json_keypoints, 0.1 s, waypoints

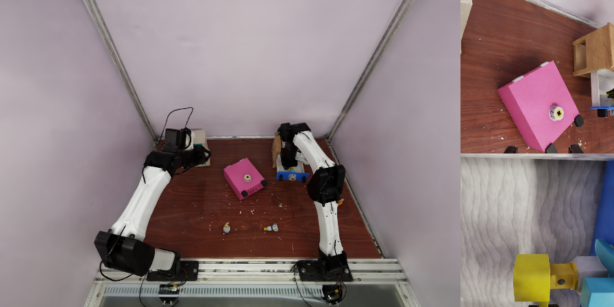R 431 -213 115, -3 -6 -100, -100 8 2, 4. L 368 174 289, 61 -46 -65, -4 -83 55, 35. Camera -112 59 873, 64 1 -77, 0 -100 -2
{"right": {"points": [434.0, -205.0, 234.4, 442.8, -213.6, 114.5, 419.0, -211.6, 114.9]}, "left": {"points": [294.6, 228.7, 366.3, 366.9, 150.9, 304.0, 369.1, 196.5, 273.7]}}

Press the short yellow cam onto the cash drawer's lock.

{"right": {"points": [428.1, -203.5, 232.7, 435.6, -212.0, 112.9, 415.7, -210.4, 113.2]}, "left": {"points": [295.1, 229.7, 366.2, 367.0, 150.9, 304.5, 370.0, 197.4, 273.8]}}
